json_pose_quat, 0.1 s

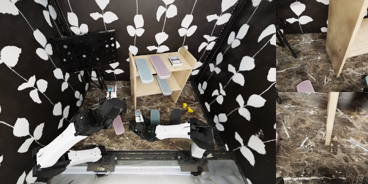R 243 69 127, 86 21 -47, 25 -97 2, 89. L 215 188 389, 90 -7 -44, -7 -100 1, 88. Camera -138 79 887, 64 -2 -77, -1 -100 1
{"right": {"position": [0.243, 0.069, 0.127], "rotation": [0.057, -0.849, -0.114, -0.513], "gripper": 0.089}, "left": {"position": [0.215, 0.188, 0.389], "rotation": [0.022, 0.848, -0.027, 0.528], "gripper": 0.088}}

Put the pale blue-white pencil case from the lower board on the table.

{"right": {"position": [0.263, -0.002, 0.161], "rotation": [0.053, -0.855, -0.128, -0.500], "gripper": 0.090}, "left": {"rotation": [0.021, 0.849, -0.028, 0.528]}}
